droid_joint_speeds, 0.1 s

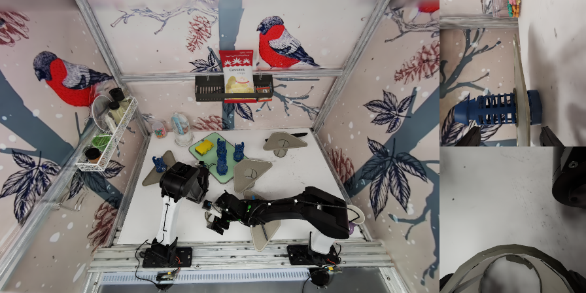R joints 69 101 52 5 -5 -5, 151 117 57, 18 68 -71, 97 -25 0, 89. L joints -23 128 42 70 -74 76, 410 302 53, 63 77 -9, -7 -5 -100, 50. Camera -131 70 880, 65 1 -76, -1 -100 -2

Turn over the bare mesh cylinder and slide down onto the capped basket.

[0.00, 0.00, 0.01, -0.01, 0.00, 0.00, 0.00, 0.12, -0.43, 0.15, -0.99, 0.67, -1.02, 0.43]
